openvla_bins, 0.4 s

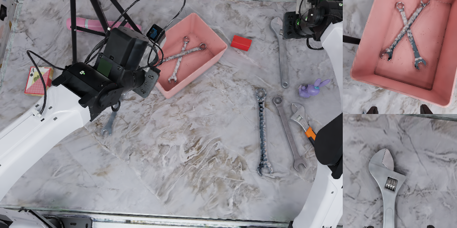R 354 -248 716, 19 -25 95, 98 -1 -19, 44. L -60 -112 633, 28 -30 91, 82 56 -7, 40. Camera 732, -1 -26 -96

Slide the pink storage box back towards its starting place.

128 128 128 128 128 128 123 196 117 132 134 141 164 108
